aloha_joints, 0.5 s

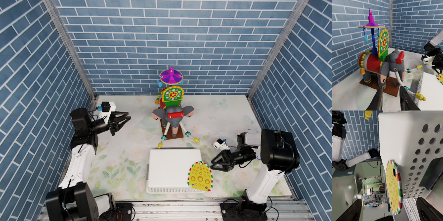R joints -9 110 50 -91 -65 -63, 181 -181 111, -21 96 -20, 4 -20 -98, 78. L joints 16 71 48 11 75 11, 327 227 300, 49 -87 -6, -87 -49 0, 25. Camera -123 63 882, 64 -2 -77, -1 -100 1
[0.271, 1.232, 0.830, 0.192, 1.314, 0.200, 0.27, -0.158, 1.917, 0.866, -1.592, -1.142, -1.104, 0.84]

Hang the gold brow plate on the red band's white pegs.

[0.271, 1.232, 0.830, 0.192, 1.314, 0.200, 0.27, -0.033, 1.817, 0.813, -1.429, -1.246, -0.879, 0.85]
